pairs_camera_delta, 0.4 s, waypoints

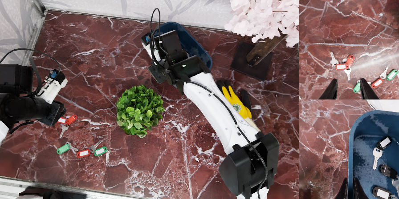R 33 -125 730, -24 -25 94, 79 -62 4, 5. L -292 30 656, 11 5 99, 91 40 -12, 34. Camera 766, 1 -30 -95

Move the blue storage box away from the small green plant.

R: position x=+0 y=+1 z=+4 rotation rx=-0.2 ry=+0.2 rz=-0.1 grip=-5 | L: position x=+0 y=+0 z=+0 grip=+1
